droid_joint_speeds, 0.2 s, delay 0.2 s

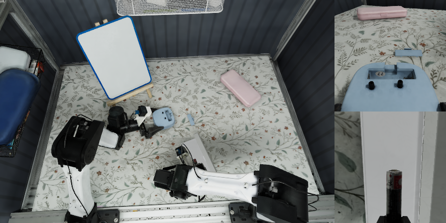R joints 71 101 59 -61 29 54, 152 -101 45, 38 -35 -86, 27 -85 46, 13. L joints -16 128 48 59 57 18, 387 51 37, 28 -94 -18, -96 -28 1, 87. Camera 19 10 836, 45 0 -89, -5 -100 -2

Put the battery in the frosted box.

[-0.03, 0.02, -0.06, 0.09, 0.01, -0.03, 0.91, 0.00, 0.00, 0.00, 0.00, 0.00, 0.00, 0.13]
